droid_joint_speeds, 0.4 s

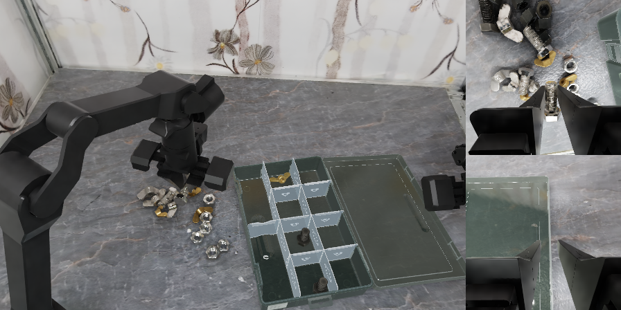R joints -24 93 55 -31 -24 -31, 345 -380 65, 47 24 -85, 24 -96 -14, 22. L joints -28 113 88 -65 0 -16, 323 130 66, 0 0 -100, -22 -98 0, 13. Camera -120 2 701, 64 5 -76, 8 -100 0

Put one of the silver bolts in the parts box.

[0.00, 0.00, 0.00, 0.00, 0.00, 0.00, 0.74, -0.25, 0.18, 0.35, -0.03, -0.12, 0.36, 0.94]
